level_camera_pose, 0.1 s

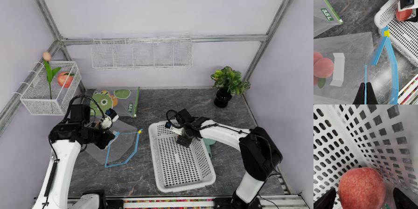R 145 808 464, -5 91 41, 36 -36 86, 88. L -199 644 359, 39 82 41, 79 -7 -61, 1. Camera 875, 0 77 64, 100 1 0
R536702366495591541536464586088 L450661340539582541579493439001

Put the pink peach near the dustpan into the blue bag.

R537705366496592540536464586089 L450661340539582541579493439000
